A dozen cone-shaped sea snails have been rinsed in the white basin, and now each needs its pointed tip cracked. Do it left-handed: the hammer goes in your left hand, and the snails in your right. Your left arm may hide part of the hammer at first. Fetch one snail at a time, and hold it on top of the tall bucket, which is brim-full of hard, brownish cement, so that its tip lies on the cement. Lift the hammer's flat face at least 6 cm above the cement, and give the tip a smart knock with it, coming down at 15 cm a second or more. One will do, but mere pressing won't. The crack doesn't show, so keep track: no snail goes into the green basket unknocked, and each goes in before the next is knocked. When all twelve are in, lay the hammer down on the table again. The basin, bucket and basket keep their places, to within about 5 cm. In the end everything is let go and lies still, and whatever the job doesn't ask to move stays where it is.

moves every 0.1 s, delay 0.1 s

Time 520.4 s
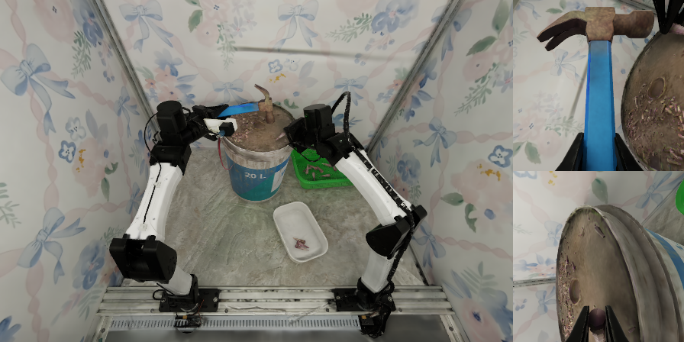C551 R527624399461546580545585472014 L479600393569501573519596480025

R498503510506500500490
R499505509505500499490
R500505507503501498490
R501508505502501498490
R501511504
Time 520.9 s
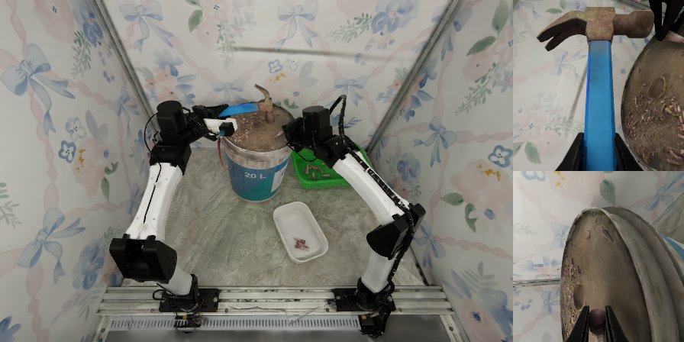C551 R526625401460541582543587477014 L479600393569501573519596480025

R501513504
R502512503
R502513503500501497490
R502513503499501496490
R502513502499501496490
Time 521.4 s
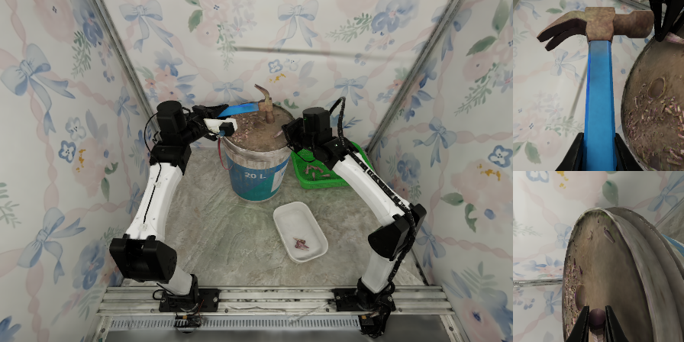C551 R525624401460539583541588479014 L479600393569501573519596480025

R502513502499501496490
R502513503499501496490
R502512502498501496490
R502513502498501496490
R502512502498501496490
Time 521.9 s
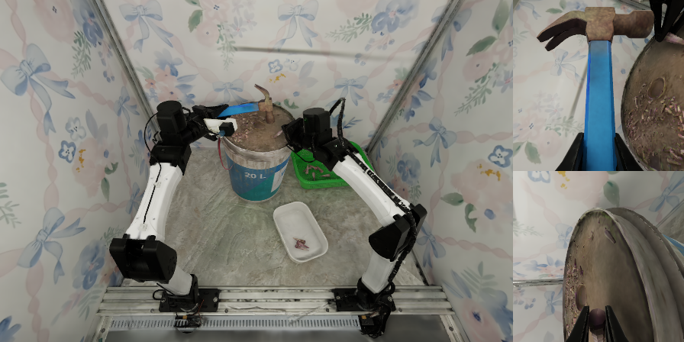C551 R525624402459538583541589480014 L479600393569501573519596480025

R502512502498501496490
R502512502497501496490
R502512501497501497490
R502512501497501497490
R502512501497501497490
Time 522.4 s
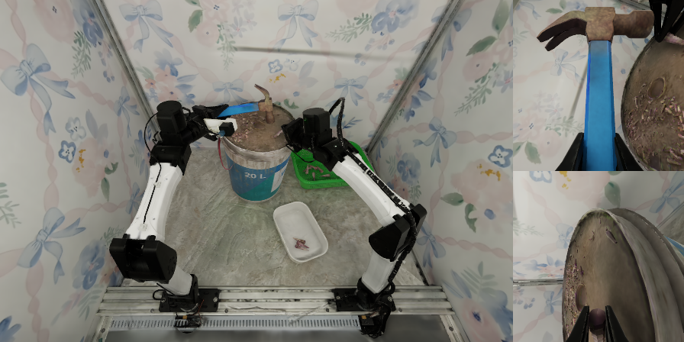C551 R525624402460538583542589480014 L479600393569501573519596480025

R502512501497501497490
R502511501497501498490
R502510502497501498490
R502510502497500498490
R502510501497500498490
R501510501497500498490
R502510501497500498490
R502509501497500498490
R502510501497500498490
R501509501497500498490
R502509501497500498490
R501509501497500498490
R502509501497500498490 L503500501
R502509501497500498490 L506500501
R502509501497500498490 L507500502
R501509501497500498490 L508500503
R502509501497500498490 L509500504
R502509501497500498490 L508500506
